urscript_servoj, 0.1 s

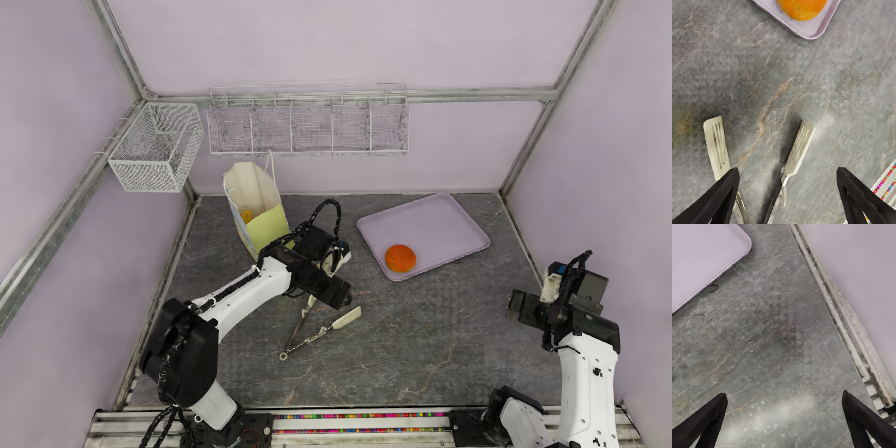R joints -30 50 45 -51 -4 -7, 212 -411 152, 52 -21 -83, -38 -93 0, 96. L joints -34 92 69 -42 14 -1, 287 57 118, 17 -43 -88, -62 -74 24, 83. Camera -121 57 881, 64 -1 -77, -2 -100 0
servoj([-0.5212, 0.8785, 0.7802, -0.8831, -0.0684, -0.1236]) # right
rq_move(2) # right
servoj([-0.6008, 1.6106, 1.2042, -0.7371, 0.2517, -0.0144]) # left
rq_move(36) # left

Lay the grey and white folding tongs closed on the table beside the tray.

servoj([-0.6070, 1.4650, 1.0979, -0.8571, 0.1272, 0.0624]) # left
rq_move(35) # left
